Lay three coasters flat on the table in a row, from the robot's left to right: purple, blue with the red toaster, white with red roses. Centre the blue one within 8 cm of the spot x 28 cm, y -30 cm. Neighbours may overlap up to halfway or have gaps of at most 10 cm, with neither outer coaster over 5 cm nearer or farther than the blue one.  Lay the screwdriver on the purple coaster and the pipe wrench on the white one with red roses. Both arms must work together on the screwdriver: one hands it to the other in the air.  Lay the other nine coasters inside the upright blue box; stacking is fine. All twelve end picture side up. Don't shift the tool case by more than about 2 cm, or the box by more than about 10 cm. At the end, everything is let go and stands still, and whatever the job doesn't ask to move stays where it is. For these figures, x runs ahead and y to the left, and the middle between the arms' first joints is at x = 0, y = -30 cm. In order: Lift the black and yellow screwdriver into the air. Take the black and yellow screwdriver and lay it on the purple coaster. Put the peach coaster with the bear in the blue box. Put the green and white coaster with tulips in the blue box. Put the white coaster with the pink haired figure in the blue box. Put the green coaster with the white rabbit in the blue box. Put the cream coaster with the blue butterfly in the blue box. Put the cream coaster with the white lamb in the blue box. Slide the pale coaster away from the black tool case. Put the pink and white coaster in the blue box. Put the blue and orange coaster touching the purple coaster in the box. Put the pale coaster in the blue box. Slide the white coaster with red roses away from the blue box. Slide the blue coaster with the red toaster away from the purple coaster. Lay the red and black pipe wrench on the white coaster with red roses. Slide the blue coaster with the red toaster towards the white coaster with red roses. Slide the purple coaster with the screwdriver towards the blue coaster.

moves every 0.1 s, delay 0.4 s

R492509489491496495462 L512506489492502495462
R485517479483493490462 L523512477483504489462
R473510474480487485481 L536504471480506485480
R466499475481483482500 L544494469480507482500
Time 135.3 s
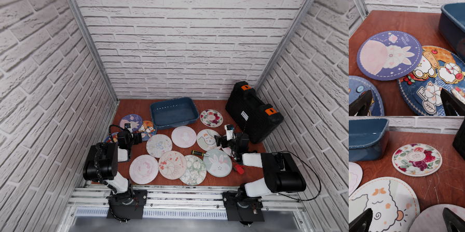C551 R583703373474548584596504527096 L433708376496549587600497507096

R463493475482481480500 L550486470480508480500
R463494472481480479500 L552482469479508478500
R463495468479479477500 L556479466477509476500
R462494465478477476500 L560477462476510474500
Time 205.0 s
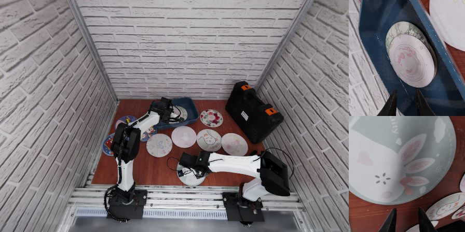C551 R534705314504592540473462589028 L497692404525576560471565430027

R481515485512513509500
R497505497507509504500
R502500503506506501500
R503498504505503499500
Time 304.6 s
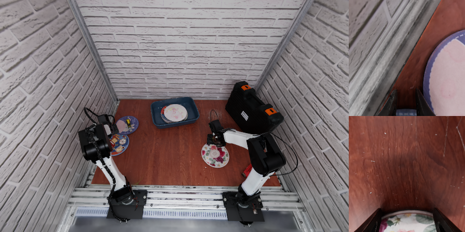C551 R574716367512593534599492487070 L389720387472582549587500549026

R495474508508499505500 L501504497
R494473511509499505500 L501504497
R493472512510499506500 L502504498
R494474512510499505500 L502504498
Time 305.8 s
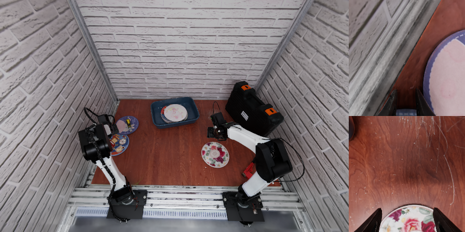C551 R571703373506590543599499489070 L389720387472582549587500549026

R502502499 L501504497
R501502499 L502504497
R501502499 L502504498
R501502498 L502504498
R501502499 L501504497
R501502499 L501504497
R501502499 L501504497
R501502499 L502504498
R501502499 L502504498
R501502499 L501504497
R508504487496503501488 L506511487494500496500
R515506474492506503488 L512518477491500493500
R530506453488511505493 L514517474491499494500
R540502438485516507500 L514516471492497495500
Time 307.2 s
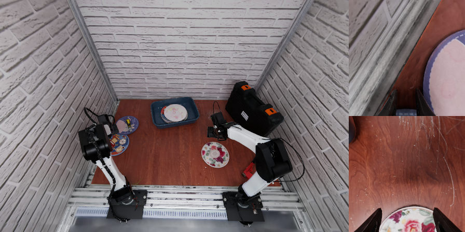C551 R571703374506590544599499489070 L389720387472582549587500549026

R546500429484519509500 L513515463491492495500
R547501426483519510500 L510516457490486495500
R548504427481521511500 L510516453489482495500
R548504429479521511500 L510516450488480495500
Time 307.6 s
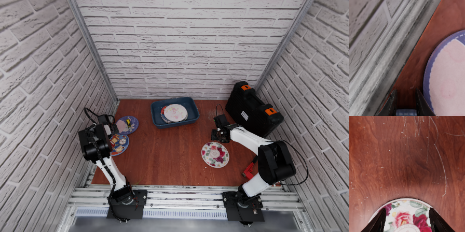C551 R580705364508593536598499480059 L389720386471582550587500549026

R552503437479523512500 L511516448488479494500
R555503442478524512500 L513515447487478494500
R551503452482520511500 L514515447487479494500
R545500463486515509500 L516515447487479494500
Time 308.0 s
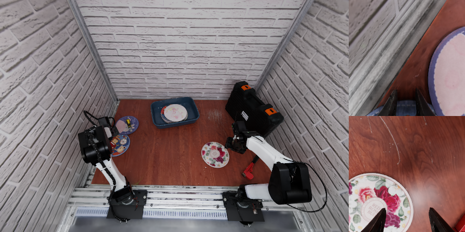C551 R599704344508597521589502455059 L390720381467582547581499558026

R529498478492506507500 L518514448488481493500
R517496488497501505500 L520513449488482493500
R503497494499498504500 L520512456489487493500
R497497497499498504500 L520511464490491494500
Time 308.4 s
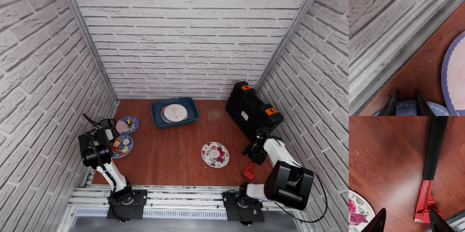C551 R621705329505600502571498430059 L391720373461583540570498572026

R495497499499499504500 L515504473492494495500
R494497499499499504500 L511498479494496497500
R494497499499499504500 L510493479493497496500
R494497499499499504500 L509488480493498496500
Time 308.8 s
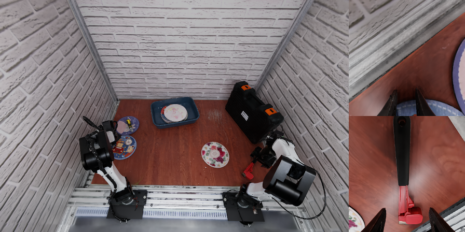C551 R627705326504600500569497428059 L394720367459584534560498580026

R495498499499500503500 L507475484494498497500
R496499499 L505462489497499498500
R498500499 L496450504503499501500
L487440517508498504500
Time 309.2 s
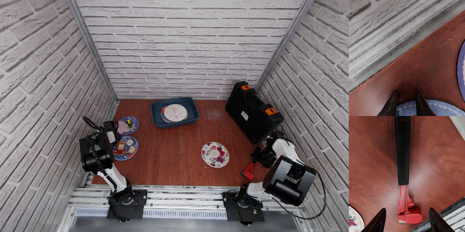C551 R626705326503600500570498429059 L396720363460587528558500581026

L486450519509498504500
L490464513508499504500
L494476504506499503500
L495479503505499503500
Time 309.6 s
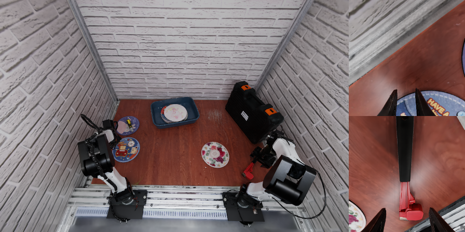C551 R625705326501600499570499429059 L397713360463590523559503581026

L494478504506499503500
L494478505506499503500
L494480505506499503500
L496486505504499503500
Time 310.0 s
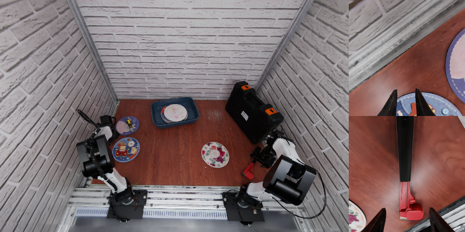C551 R625705326501600499570499429059 L396709363463590524559502581026

L497492505
L498496504
L498497502
hold
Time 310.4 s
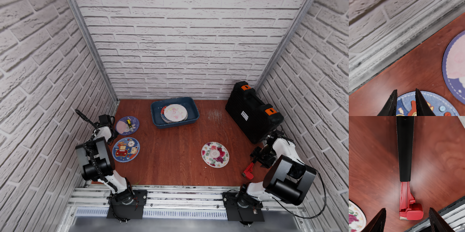C551 R625705326501600499570499429059 L396705363461588528558500581026

hold
hold
hold
hold
